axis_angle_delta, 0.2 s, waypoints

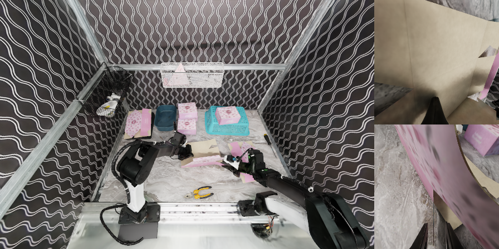R 220 -166 59, 42 73 -54, 90 -42 14, 22. L 313 20 14, 10 -65 -76, 11 -75 65, 0. Camera -60 72 799, 63 -3 -78, -5 -100 0

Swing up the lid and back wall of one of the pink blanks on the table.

right position: -1.5 -0.4 0.3; rotation: 0.49 -0.30 0.82 2.9; gripper: 2.2
left position: -0.4 0.4 -0.6; rotation: 0.66 0.75 0.00 1.8
